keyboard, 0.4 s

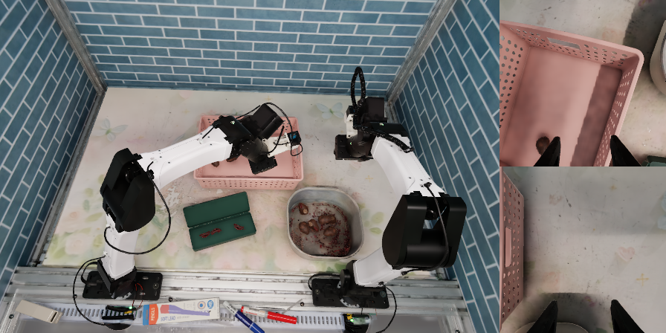R 300 730 509, -1 89 45, 100 1 1, 48. L 71 729 476, 38 87 32, 30 22 -93, 45. Camera 877, 2 85 53, 100 -2 0

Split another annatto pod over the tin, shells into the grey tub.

L> a63 f11 w65 k9 q11 j2
